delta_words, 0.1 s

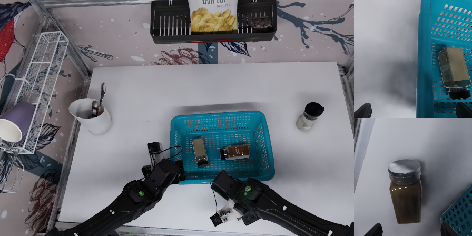R 128 963 154, 12 99 11, -43 -5 90, 59. L -126 948 293, 13 72 68, 97 -24 7, 87. Camera 1057, -9 89 44, 99 10 0

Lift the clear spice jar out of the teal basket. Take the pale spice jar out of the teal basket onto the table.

R right 2 up 2 near 5 tipnear 2 ccw 2 tipright 3 close 1 L right 2 up 5 away 2 tipaway 0
